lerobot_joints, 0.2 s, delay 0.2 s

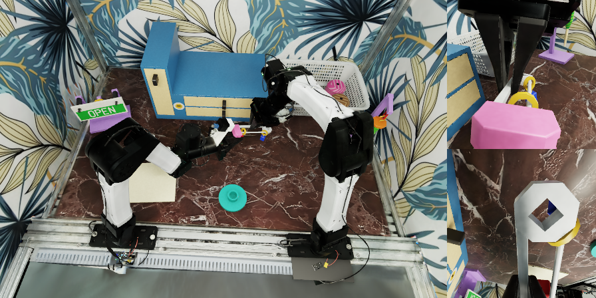R joints 23 112 100 -68 -22 93, 357 -86 137, -1 42 -91, -93 -34 -14, 7. L joints -39 107 36 64 24 5, 318 -38 122, 45 -89 -12, -89 -45 -3, 15. Camera -173 6 848, 52 0 -86, 4 -100 2
{"right_j1.pos": 22.6, "right_j2.pos": 112.2, "right_j3.pos": 100.2, "right_j4.pos": -67.7, "right_j5.pos": -22.4, "right_j6.pos": 92.7, "right_grip.pos": 7, "left_j1.pos": -39.0, "left_j2.pos": 107.4, "left_j3.pos": 36.5, "left_j4.pos": 63.8, "left_j5.pos": 24.1, "left_j6.pos": 5.4, "left_grip.pos": 17}

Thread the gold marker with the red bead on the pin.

{"right_j1.pos": 22.5, "right_j2.pos": 112.3, "right_j3.pos": 100.6, "right_j4.pos": -69.3, "right_j5.pos": -22.8, "right_j6.pos": 91.9, "right_grip.pos": 0, "left_j1.pos": -40.5, "left_j2.pos": 106.4, "left_j3.pos": 35.0, "left_j4.pos": 65.1, "left_j5.pos": 18.3, "left_j6.pos": 4.8, "left_grip.pos": 0}
